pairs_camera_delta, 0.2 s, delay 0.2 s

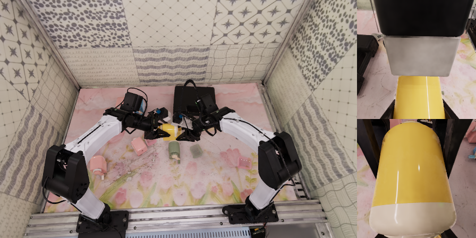R 2 66 850, -77 37 52, -2 -83 56, 46. L -49 47 818, 83 27 48, 6 83 -56, 47. Camera 906, 0 -55 -84

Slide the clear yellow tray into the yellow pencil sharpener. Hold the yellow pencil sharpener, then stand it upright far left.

R: position x=-1 y=+0 z=-1 rotation rx=+0.2 ry=-0.4 rz=+0.0 grip=-16 | L: position x=+0 y=+0 z=-1 rotation rx=+0.1 ry=+0.1 rz=+0.0 grip=-18
